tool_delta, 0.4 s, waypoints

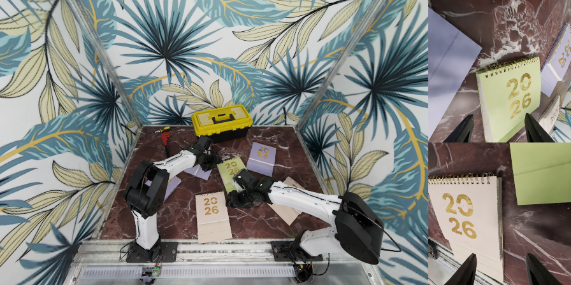R 96 740 214, -44 90 -3, 89 44 10, 56. L 28 727 424, 55 80 25, 77 -60 22, 59. Camera 797, 1 78 62, 100 -1 0

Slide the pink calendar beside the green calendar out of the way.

R496480505506495499499 L492507509499493496499
